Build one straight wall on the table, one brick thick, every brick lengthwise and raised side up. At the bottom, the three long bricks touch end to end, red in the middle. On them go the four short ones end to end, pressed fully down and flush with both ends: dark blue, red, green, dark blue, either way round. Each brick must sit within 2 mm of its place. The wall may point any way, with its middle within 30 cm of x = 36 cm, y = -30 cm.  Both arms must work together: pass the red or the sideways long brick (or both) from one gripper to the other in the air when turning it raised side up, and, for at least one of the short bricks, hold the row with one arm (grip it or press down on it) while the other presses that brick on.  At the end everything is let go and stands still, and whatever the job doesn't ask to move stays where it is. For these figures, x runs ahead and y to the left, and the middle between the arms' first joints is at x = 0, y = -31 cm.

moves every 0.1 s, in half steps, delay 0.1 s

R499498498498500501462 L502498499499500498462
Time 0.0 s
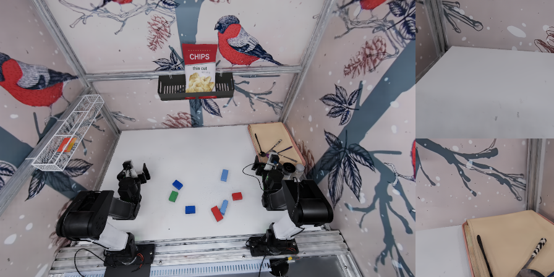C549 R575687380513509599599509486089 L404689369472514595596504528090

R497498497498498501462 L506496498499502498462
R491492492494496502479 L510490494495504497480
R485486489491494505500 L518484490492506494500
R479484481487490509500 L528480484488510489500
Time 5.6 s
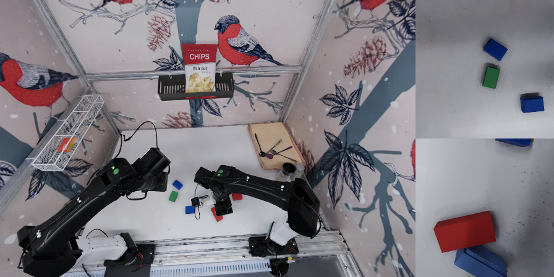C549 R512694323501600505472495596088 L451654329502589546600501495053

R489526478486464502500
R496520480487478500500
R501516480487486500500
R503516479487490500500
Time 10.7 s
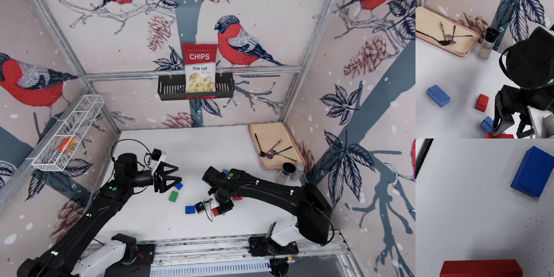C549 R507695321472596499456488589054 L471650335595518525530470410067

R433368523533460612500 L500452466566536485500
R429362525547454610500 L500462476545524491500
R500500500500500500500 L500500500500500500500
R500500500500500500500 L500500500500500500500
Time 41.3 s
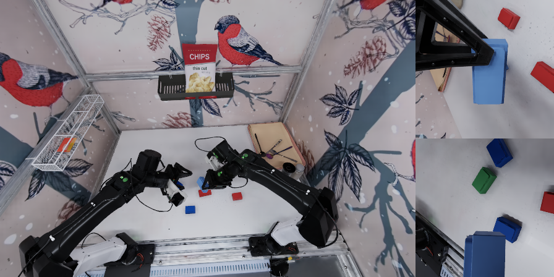C549 R496670328438578493574561528022 L478662333575560527453578458073

hold
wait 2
L506504500500500500494
L513508502500500500494
L530520504
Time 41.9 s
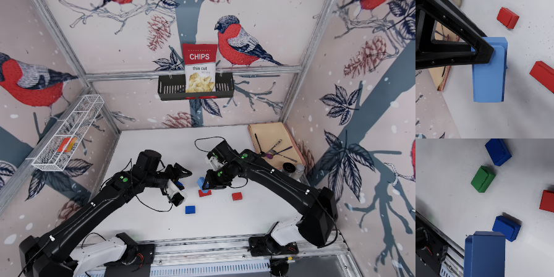C549 R496671328438579493574561528022 L478662333575561527453577458071

L545528509
L558532516
L562532523505498493500
L556522528506496492500
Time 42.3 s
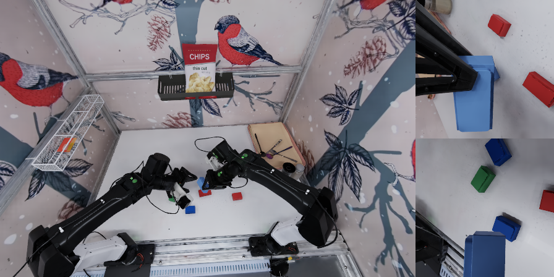C549 R496671328438579493574561528022 L484669332574563524450574456068

L549514529509496492500
L538498525509496492500
L528492521509498492500
L519490516508498493500
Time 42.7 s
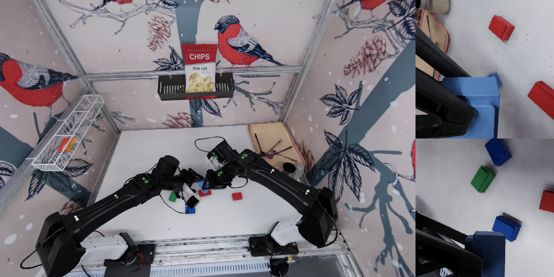C549 R496671328438579493574561528022 L490674335574563525451575456068

L512490511506500495500
L511492506505500496500
L510494505
L510494505
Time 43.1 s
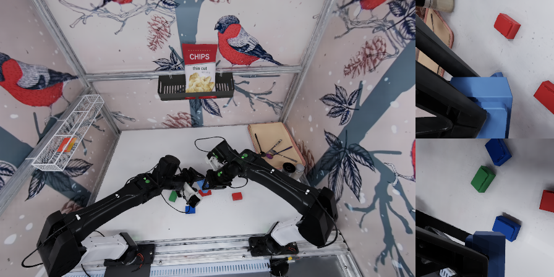C549 R496671328438579493574561528022 L490673336574562526452576456068

L510494505
L508494503
L505496503
L504496502
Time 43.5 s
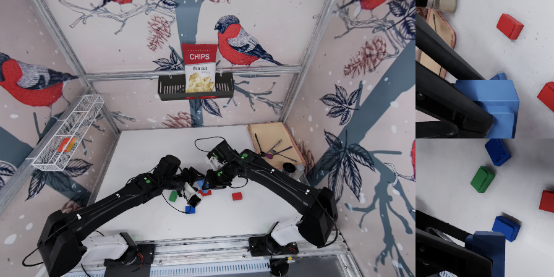C549 R496671328439579493574561528023 L491673336575561527453577457068

hold
hold
hold
hold
L500498500500500500460
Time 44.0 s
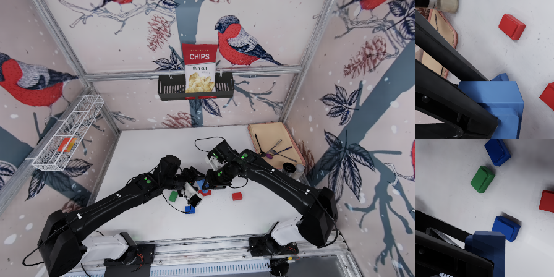C549 R496671328439579493574561528023 L492673336575560527453577458068

L500498500500500500460
L500498500500500500471
L497500500500500500490
L497500500500500500490
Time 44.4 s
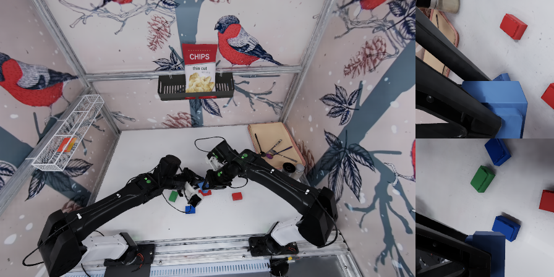C549 R496671328439579493574561528023 L492672336575560527453578458031

L497500500500500500491
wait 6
R500500500501500502530
R500500500501500502530
R500500500500500500520
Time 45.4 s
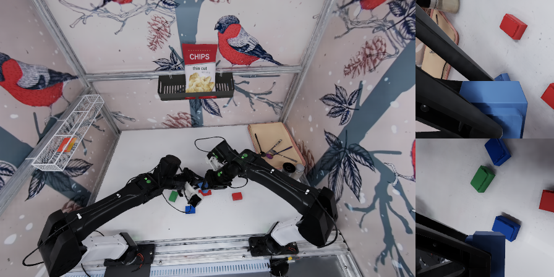C549 R496671328439579493574561528041 L492672336575560527453578458031

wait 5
R503496500
R508492501
R518478503
R527464503
R538452510502500499500
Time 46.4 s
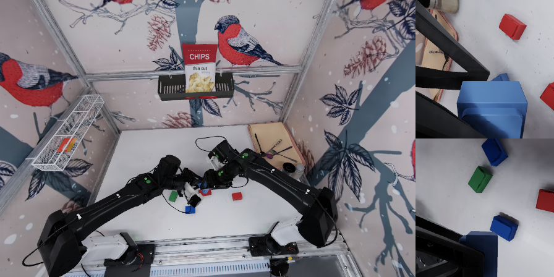C549 R498670329439579493575560526051 L492673336575560527453578458031

R546450510500502497500
R551478525497508487500 L498506501494496502490
R553504537492514478500 L496510501488492505490
R552548561487524464500 L488524505471478512490
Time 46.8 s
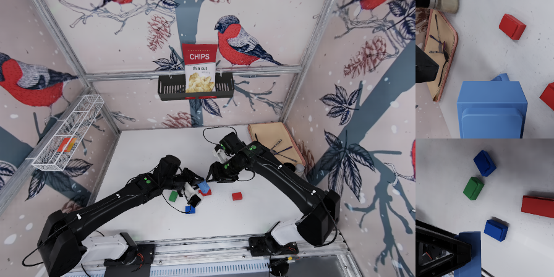C549 R504664334441580498578558522051 L491673336575561527453577457031

R554586581484532453500 L481534511455464518490
R554610593483538446500 L469550519437444528490
R556614602486542444500 L457564521425428536490
R555606606491544444500 L445578516420412545490
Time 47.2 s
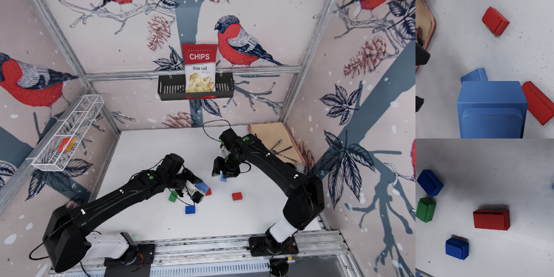C549 R511677346459591498591541504051 L489677337566572523455562436031

R556602608494544444500 L437586512418404555490
R551588596497538450500 L430586510423398561490
R548578583498534454500 L424584507430396566490
R538554557500524466500 L426574500444406564490
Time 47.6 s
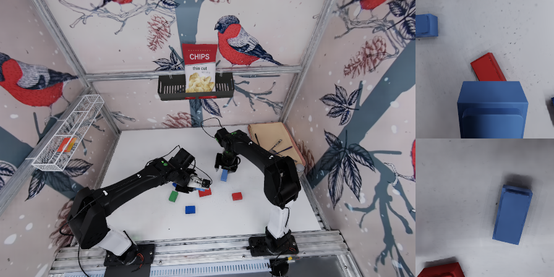C549 R517694362484599499597516484051 L484688340537592513479523405031

R530536538501518473500 L431562496457416561490
R521516519501512483500 L442542494471436549490
R515506511501508489500 L452528496481452540490
R511504504498504491500 L465514496489470528490
